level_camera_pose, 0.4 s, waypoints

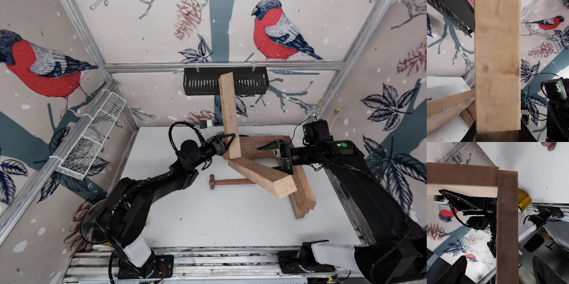R 168 484 325, -94 33 10, 18 72 -67, 75. L 66 500 448, 83 -17 53, 27 -70 -66, 34. Camera 798, 0 77 64, 100 1 0
R542621331406533510518572433075 L516625362583483553527430434034

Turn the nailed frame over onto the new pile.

R528627332408536513519572433075 L516623362582479554527431432000
